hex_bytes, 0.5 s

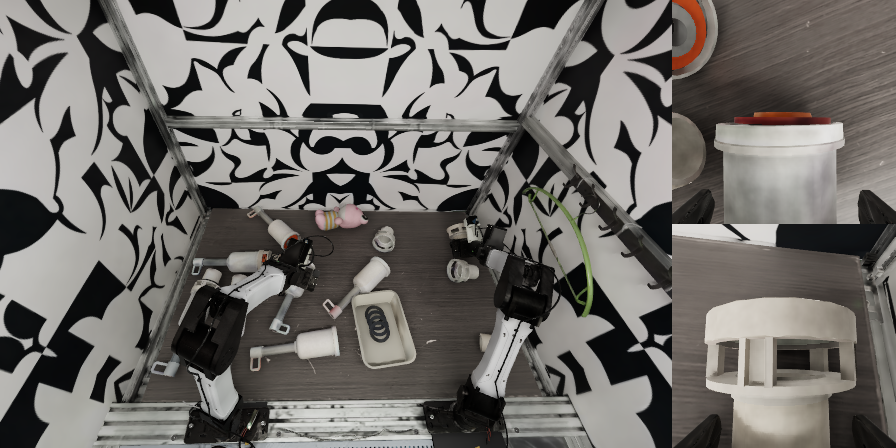R 525 869 663, -1 66 75, 99 -9 9, 80. L -92 839 496, 9 85 51, 94 10 -32, 87. Camera 900, 3 76 65, 100 -4 0

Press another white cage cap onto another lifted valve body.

8008008008008008001647ED801880800800800000
